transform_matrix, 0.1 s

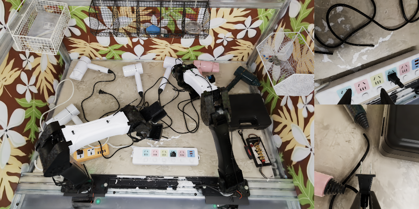R 459 -242 49, 13 -63 -76, -97 -23 3, 13. L 191 1 117, 12 -29 -95, -25 -93 25, 41. Camera -119 -17 898, 52 2 -86, 2 -100 -1
right matrix: 0.192 -0.973 0.128 0.459 -0.740 -0.229 -0.633 -0.242 0.645 0.027 -0.764 0.049; gripper: 0.013
left matrix: 0.961 -0.252 0.115 0.191 -0.211 -0.935 -0.286 0.001 0.180 0.251 -0.951 0.117; gripper: 0.041

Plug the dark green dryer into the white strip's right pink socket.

right matrix: 0.284 -0.939 0.196 0.444 -0.733 -0.344 -0.587 -0.237 0.618 0.023 -0.786 0.095; gripper: 0.000
left matrix: 0.920 -0.362 0.150 0.201 -0.260 -0.850 -0.457 -0.014 0.293 0.382 -0.877 0.138; gripper: 0.042
